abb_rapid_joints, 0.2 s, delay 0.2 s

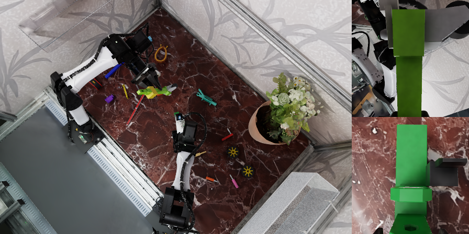R joints 34 104 61 -20 -13 -23, 320 -46 35, 24 43 -87, 86 -51 -1, 48. L joints -6 103 103 -77 74 -72, 334 107 317, -4 -96 -27, 85 -18 50, 18. Camera 179 -152 1166, 15 15 -98, 71 -70 0
T_ROB_R: MoveAbsJ [33.9,104.1,60.6,-19.8,-12.8,-22.7], vmax, fine, tool0;
T_ROB_R: g_MoveTo 47.8;
T_ROB_L: MoveAbsJ [-6.0,103.3,103.2,-76.6,73.6,-72.5], vmax, fine, tool0;
T_ROB_L: g_MoveTo 17.9;

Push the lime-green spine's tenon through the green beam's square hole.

T_ROB_R: MoveAbsJ [33.9,104.4,60.1,-18.4,-12.8,-22.6], vmax, fine, tool0;
T_ROB_R: g_MoveTo 48.2;
T_ROB_L: MoveAbsJ [-6.0,103.4,103.2,-76.6,73.6,-72.5], vmax, fine, tool0;
T_ROB_L: g_MoveTo 0.0;
